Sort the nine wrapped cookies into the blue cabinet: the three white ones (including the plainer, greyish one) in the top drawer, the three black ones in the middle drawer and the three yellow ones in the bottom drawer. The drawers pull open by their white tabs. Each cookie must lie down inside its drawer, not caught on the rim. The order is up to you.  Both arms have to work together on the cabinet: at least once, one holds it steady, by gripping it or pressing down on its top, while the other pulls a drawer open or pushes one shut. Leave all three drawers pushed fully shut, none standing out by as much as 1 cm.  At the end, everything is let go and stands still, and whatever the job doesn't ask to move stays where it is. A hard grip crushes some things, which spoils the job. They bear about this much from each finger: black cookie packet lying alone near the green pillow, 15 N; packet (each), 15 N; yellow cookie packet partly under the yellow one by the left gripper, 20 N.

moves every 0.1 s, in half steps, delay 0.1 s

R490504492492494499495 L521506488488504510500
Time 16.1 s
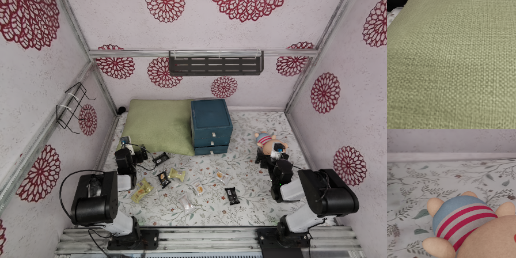C551 R594692374508518598600499492094 L423695378484535592598495519094

R480510484485490499495 L543512479475510521500
R476478483494488500495 L561512471466516530495
R473450486504486499495 L565508468463518538495
R476464489504488499495 L558510468460518541495
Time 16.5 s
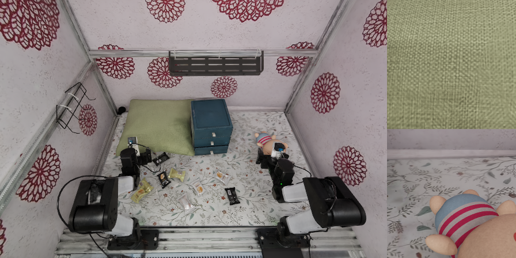C551 R593688372506519598600499494086 L433696374488545589599507510089

R481488495501490498495 L556514469459518543500
R486510497494492498495 L552514468459520543500
R487510500494494498495 L553514466460522541500
R489506500496496499495 L553510466461524539495
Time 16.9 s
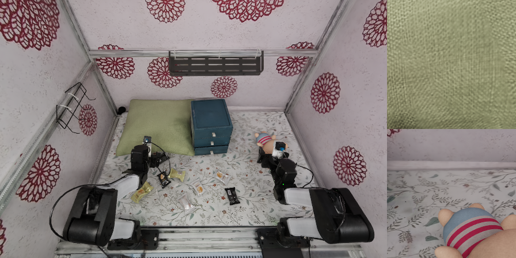C551 R592686371504518598600499497078 L445698371490558581596526493087

R489502500498496499495 L555504466463526538495
R491498501500496500495 L554502468463528538495
R495496502502498501495 L554504468464530536500
R497494501502498501495 L552510468462530535495
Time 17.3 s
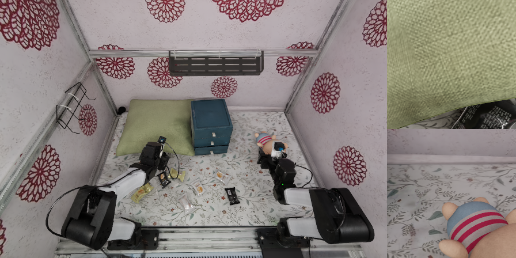C551 R591687371502520598600499498071 L456697368493568573589538473080

R497494501503500499495 L553516464460532535500
R499494502503500499495 L555516465462534535500
R499494502502500501495 L556510467463536531500
R504494501502502501495 L558508470466538530495
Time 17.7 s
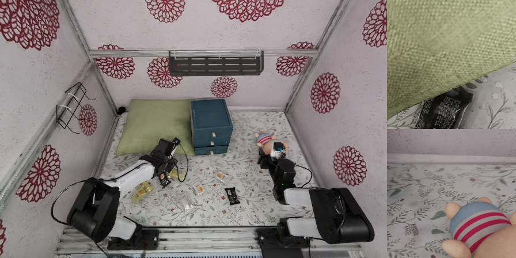C551 R591687371501520598600498499063 L469698364495580560574544448076

R504494501502502501495 L557506472466538528495
R504494501502502501495 L560506468466540524495
R502494501502500501495 L561508467464542523500
R502494501502500501495 L562508465465544521500
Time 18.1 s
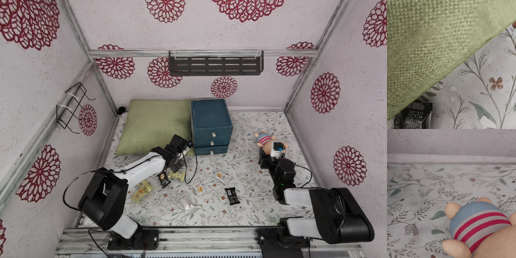C551 R591687371501520598600498499055 L480698363497587550556543429070

R502494501502500501495 L563508465465546519500
R502496501502500501495 L564508464466546518500
R502498501500500500495 L564506464464548517500
R501498503500500500495 L565506462465548515500
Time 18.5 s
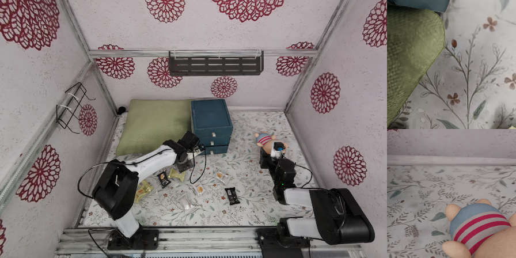C551 R591687371501519598600498499048 L492698361500592539536536414070

R499498502500500500495 L563508461466548513500
R499500502500500500495 L562508458466550513500
R500502500500500500495 L560508456464550511500
R500502500500500500495 L562506457465552509500
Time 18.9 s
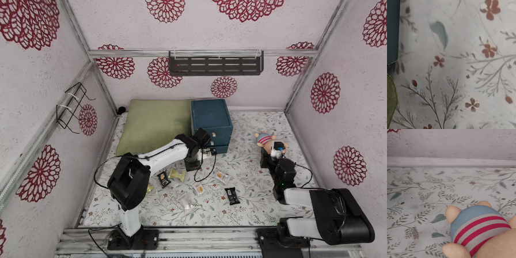C551 R591686371501519598600498499041 L503698359504596527513526404070

R500502500500500500495 L561506454465552509500
L561508454466552507500
L560508451466554507500
L557508453466554505500
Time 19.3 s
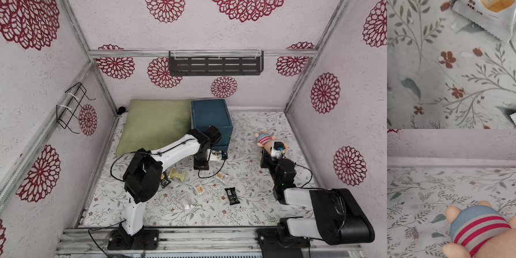C551 R591686371501519598600498499037 L514699357508598516492517402070

L559506455467554503500
L555506458470550502500
L548506460472546501500
L536506460474540501500
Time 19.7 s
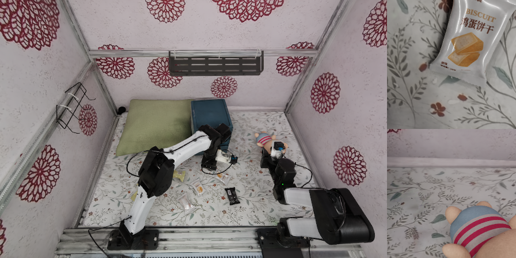C551 R591686371501519598600498499037 L526699356512599505469509405070

L525506460478534503500
L519504464480528503500
L514506467482524504500
L511506468482520502500
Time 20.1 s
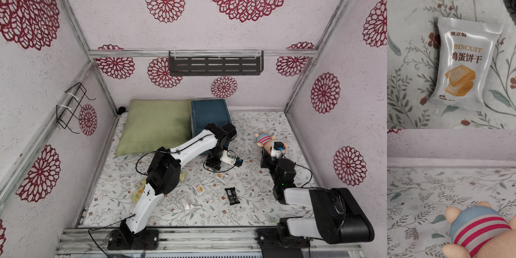C551 R591686372501519598600498499037 L531699355514599500456506410070

L509508469482518502500
L509506469484516503500
L512506472484516503500
L506506470484514503500
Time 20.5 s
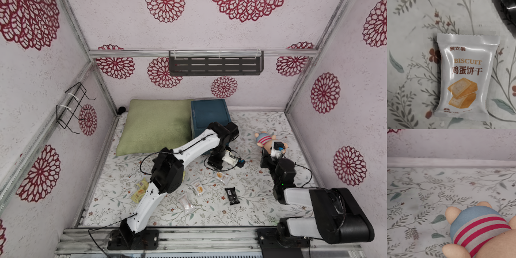C551 R591686372501519598600498499037 L534699355515599497450505414070

L500508470485510505500
L492508469485506505500
L493506472485504505500
L494506475488504504500
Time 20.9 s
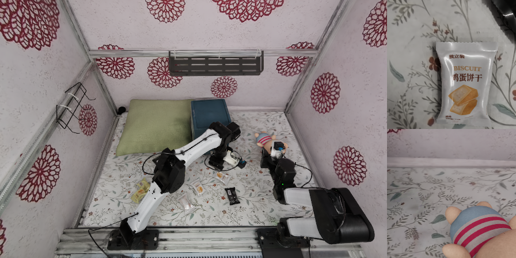C551 R591686372501519598600498499037 L535699354515599496448504415070

L494506475488504504500
L495506479490504505500
L495506483492502504500
L497504490
